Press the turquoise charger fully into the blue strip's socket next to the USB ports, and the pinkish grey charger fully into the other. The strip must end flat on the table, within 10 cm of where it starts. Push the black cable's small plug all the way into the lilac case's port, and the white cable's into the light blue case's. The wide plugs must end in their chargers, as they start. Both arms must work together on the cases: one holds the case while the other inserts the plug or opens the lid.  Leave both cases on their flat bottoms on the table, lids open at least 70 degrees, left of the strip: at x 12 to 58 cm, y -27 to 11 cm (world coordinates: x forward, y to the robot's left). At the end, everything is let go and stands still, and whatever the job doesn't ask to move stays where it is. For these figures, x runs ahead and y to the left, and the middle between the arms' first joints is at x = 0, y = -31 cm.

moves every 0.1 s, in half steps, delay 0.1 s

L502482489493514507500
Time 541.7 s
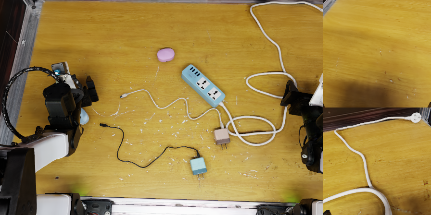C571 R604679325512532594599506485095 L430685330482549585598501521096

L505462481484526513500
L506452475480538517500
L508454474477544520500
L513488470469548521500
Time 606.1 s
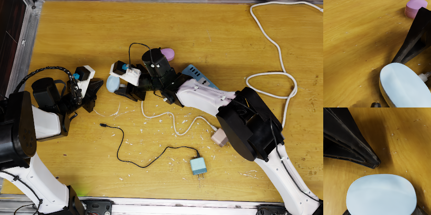C571 R461698332413546514516501599058 L449695333559539571577499436000

R500500502500500500494
R500500500500500500495
R500500500500500500495
R500500500500500500507 L508504499
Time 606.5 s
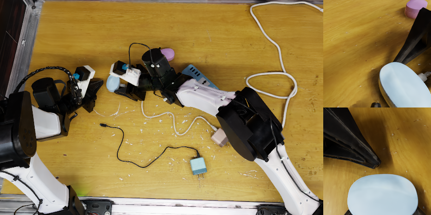C571 R461698332413547514516501599056 L449695333559539571577499436000

L514508496500498500500
L518508497
L516508499
L512506502
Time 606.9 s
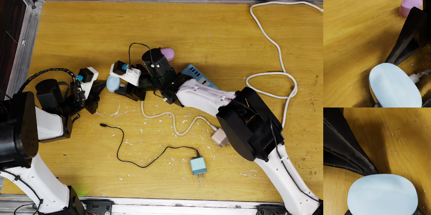C571 R461698332413547514516501599056 L452695332560539570576499435000

L516508501
L516504499
L516500497
L515496496
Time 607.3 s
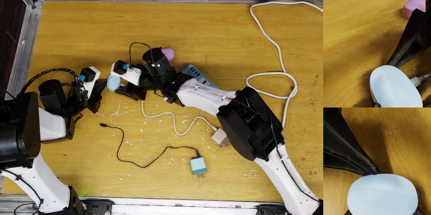C571 R461698332413547514516501599056 L453695333557539572578501438000

L517488493
L521482493
L523478492497504496500
L525482492497504496500
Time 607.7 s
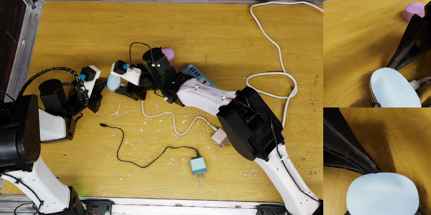C571 R461698332413547514516501599056 L453693333556538573579502438000

L527488490495504497500
L517492491493504497500
L507496491491504495500
L497498492491502495500
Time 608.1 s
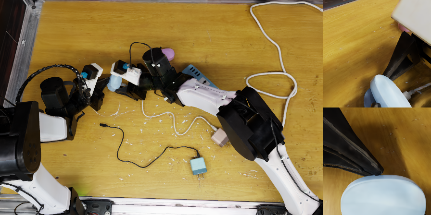C571 R461698332413547514516501599056 L456689333557537573578503437000

L491492497493502497500
L488486500
L485484504
L487486506
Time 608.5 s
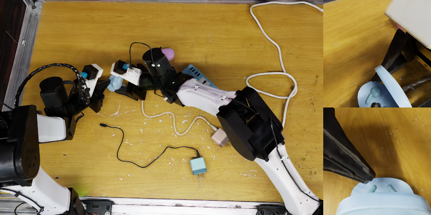C571 R461698332413547514516501599056 L456689331559539571577499437000

L491490508
L493490507
R503500504 L493490509
R503500504 L493488509
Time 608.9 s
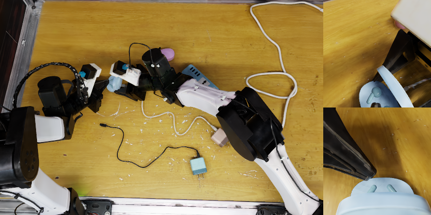C571 R461698332412547513515501599056 L455689331559540570577497437000

R503500504 L493490509
R503500504 L497494505
hold
hold
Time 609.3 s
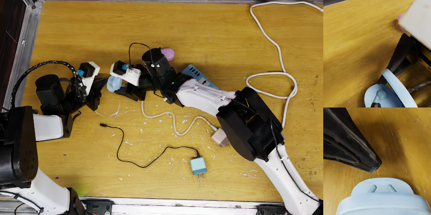C571 R461698332412547513515501599056 L454688332559539571577499436000

hold
hold
R500500500500500500514
R500500500500500500511
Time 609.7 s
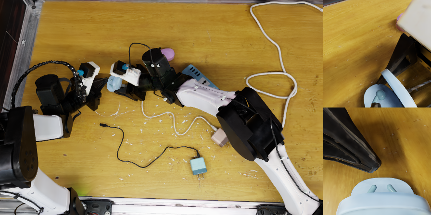C571 R461698332413547513515501599058 L455688332559539571577499436000

R500500500500500500505
hold
hold
hold
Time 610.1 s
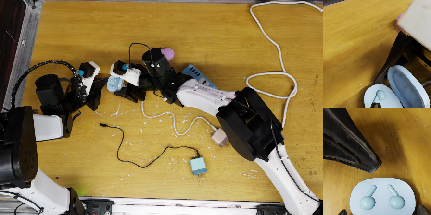C571 R461698332413547513515501599066 L454688332559539571577499436000

R500488500500500500512
R500476500500500500512
R506448499500500500507
R510416498
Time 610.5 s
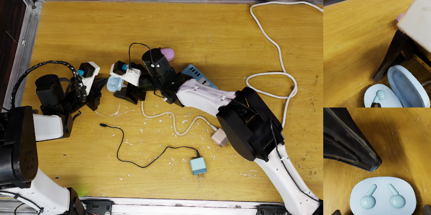C571 R461698332413547513515501599077 L454688332559539571577499436000

R510410496
R513388482
R518376471505500503500
R522382462
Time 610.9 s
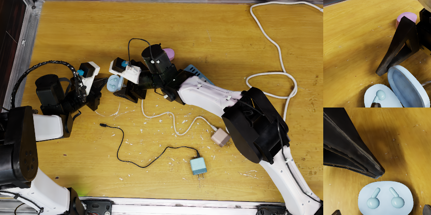C571 R462692330413548512515502599077 L454688332559539571577499436000

R527394451503502504495
R533410438502502502495
R531428430
R531446426498504502494 L507472503499504504500
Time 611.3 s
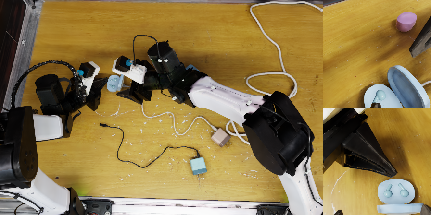C571 R467680323414549513516502599073 L454688332559539571577499436000

R534458424498506502495 L513442508495508509500
R542470422496508503494 L520418511494510511500
R528466449501508506494 L519448503491508509500
R525462453501508508494 L534496495478512512510
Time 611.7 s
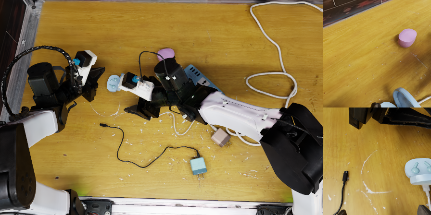C571 R474681310416553511517507598066 L455674336560537571575505434000

R528462449503508508494 L541534491468514517510
R538470431501508506494 L547528503469516521507
R526464447501506508494 L535524503477512518500
R522462450502508510494 L535536503475512520513
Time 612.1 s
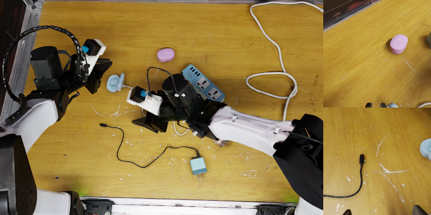C571 R479682300417555512520509598057 L461669338562545565570507429009

R528466449502510510494 L539550502471514523513
R540476433499510506494 L550550510470520525507
R526472449501508506494 L537544504475516520500
R511464478506506509494 L546546507474518526513
